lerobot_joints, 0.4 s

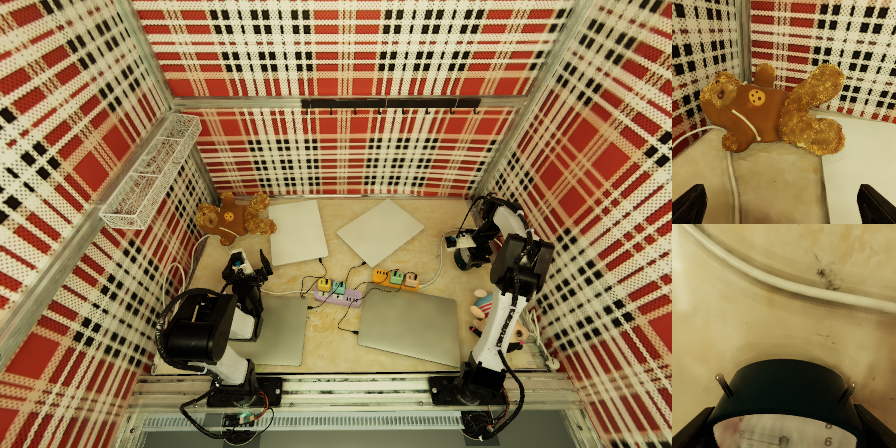R joints -19 131 111 -73 -8 -112, 420 -421 47, -1 15 -99, 100 5 -1, 85. L joints -3 91 10 79 -22 -5, 356 344 138, 95 30 -5, 30 -95 7, 93. Camera -123 57 890, 63 0 -77, -1 -100 0
{"right_j1.pos": -18.6, "right_j2.pos": 131.5, "right_j3.pos": 111.4, "right_j4.pos": -73.3, "right_j5.pos": -7.8, "right_j6.pos": -112.0, "right_grip.pos": 91, "left_j1.pos": -3.4, "left_j2.pos": 91.2, "left_j3.pos": 9.9, "left_j4.pos": 78.9, "left_j5.pos": -22.1, "left_j6.pos": -4.7, "left_grip.pos": 100}

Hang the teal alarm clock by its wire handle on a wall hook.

{"right_j1.pos": -18.4, "right_j2.pos": 130.5, "right_j3.pos": 111.0, "right_j4.pos": -74.1, "right_j5.pos": -8.0, "right_j6.pos": -111.9, "right_grip.pos": 48, "left_j1.pos": -3.4, "left_j2.pos": 91.2, "left_j3.pos": 9.9, "left_j4.pos": 78.9, "left_j5.pos": -22.1, "left_j6.pos": -4.7, "left_grip.pos": 100}
